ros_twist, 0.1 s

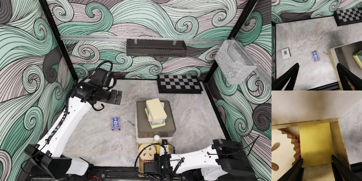R 96 -114 32, 55 -14 -83, -8 -99 11, 60. L 311 181 305, 58 -16 -80, -20 -98 4, 92. Camera -144 60 877, 66 -1 -75, 2 -100 2

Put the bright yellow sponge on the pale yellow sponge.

right_twist: {linear: {x: -0.035, y: -0.068, z: 0.070}, angular: {x: -0.26, y: 0.11, z: -0.10}}
right_gripper: {position: 0.054}
left_twist: {linear: {x: 0.000, y: 0.000, z: 0.000}, angular: {x: 0.00, y: 0.00, z: 0.00}}
left_gripper: {position: 0.092}
